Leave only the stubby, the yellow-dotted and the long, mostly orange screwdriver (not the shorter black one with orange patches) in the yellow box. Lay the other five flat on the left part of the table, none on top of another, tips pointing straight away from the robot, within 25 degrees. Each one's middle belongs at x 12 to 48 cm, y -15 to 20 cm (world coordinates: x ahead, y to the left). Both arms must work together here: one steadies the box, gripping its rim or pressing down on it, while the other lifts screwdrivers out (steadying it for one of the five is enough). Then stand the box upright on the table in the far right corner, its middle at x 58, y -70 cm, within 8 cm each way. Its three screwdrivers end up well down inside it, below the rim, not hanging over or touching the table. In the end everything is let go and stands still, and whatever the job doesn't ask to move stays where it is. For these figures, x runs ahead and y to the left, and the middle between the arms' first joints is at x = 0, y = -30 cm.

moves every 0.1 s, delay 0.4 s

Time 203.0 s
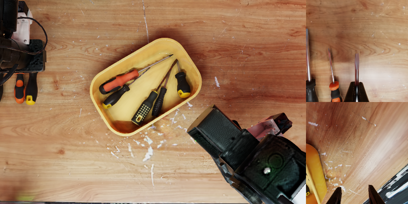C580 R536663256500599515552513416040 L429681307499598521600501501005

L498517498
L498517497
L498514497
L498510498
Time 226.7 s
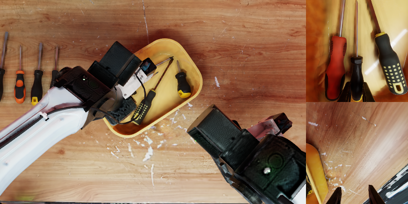C580 R536663256500599515552513416040 L482683284513598512563502422018

L514482513501500497500
L515489514502500497500
L510495508
L508497506500500499505
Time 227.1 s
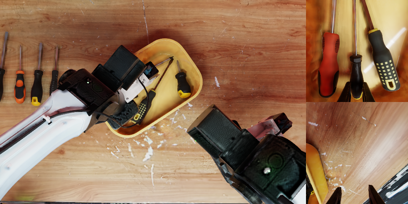C580 R536663256500599515552513416040 L482682282511599510563501422018

L509495508500500498505
L511493510
L511493510501501498500
L510494509
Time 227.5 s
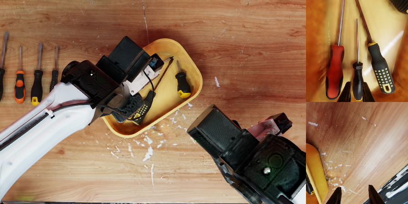C580 R536663256500599515552513416040 L485680285513598511563501422018

L509494508501501498500
L508495506
L506494504
L506494504
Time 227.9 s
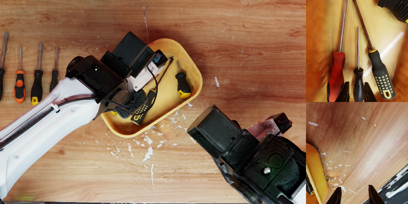C580 R536663256500599515552513416040 L488680287514598512563500422022

L505493504
L505494504
L505494503
L504495503
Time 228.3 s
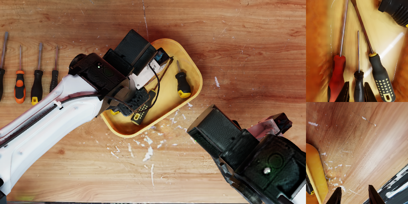C580 R536663256500599515552513416040 L489680288514598512563500422022

L502497501
hold
hold
hold
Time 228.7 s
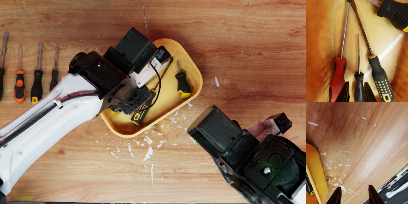C580 R536663256500599515552513416040 L490679289515598513563500422022

hold
hold
hold
L505507503500498500493
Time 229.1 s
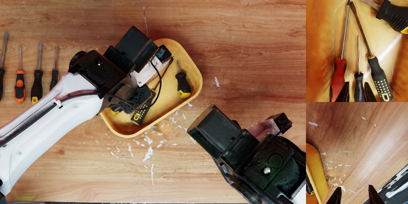C580 R536663256500599515552513416040 L490679289516598512563500422022

L509515505500495500493
L509519506501495500495
L508518506501496499500
L507514506503497499500
L506514505503498499500
L505516504
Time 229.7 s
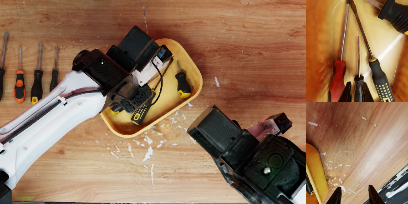C580 R536663256500599515552513416040 L490682290515598511564499423016

L503519501
L501516499
L500512497
L500507497
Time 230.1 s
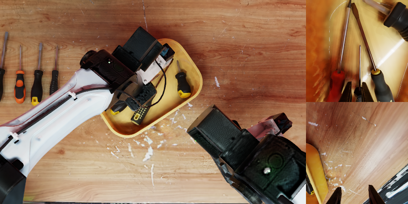C580 R536663256500599515552513416040 L493685292516598512565499424015

L499507497
L498507496500499501485
L497507496500499502485
L497507495
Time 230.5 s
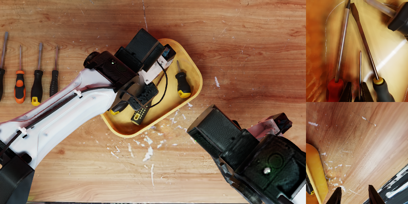C580 R536663256500599515552513416040 L493688293516598513565499424015

L497507495
L498507494
L498507494
L499498496
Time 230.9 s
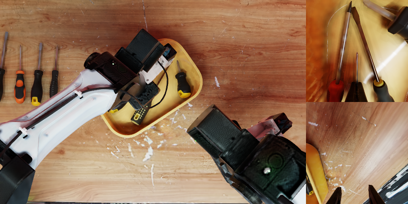C580 R536663256500599515552513416040 L494688293517598514565500424002

L500489497
L501472498
L503455500
L505436505
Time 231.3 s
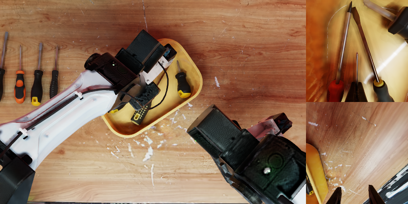C580 R536663256500599515552513416040 L494688293516597515565501424002

L504425505
L500441500
L497460496
L493478492
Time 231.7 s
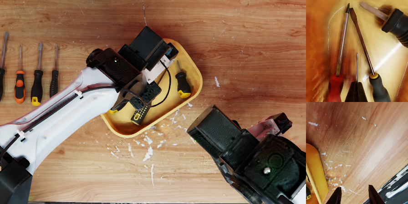C580 R536663256500599515552513416040 L494683293514598513565500424002

L495484495
L498483499
L500482501502499498498
L501482502503499497498
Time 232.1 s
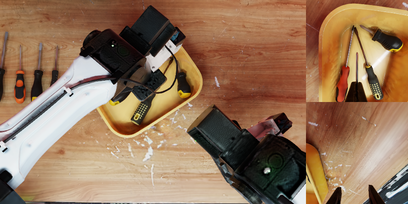C580 R536663256500599515552513416040 L496671294515598513565500424002

L502484503503499497498
L501489502502500498498
L501496502
hold
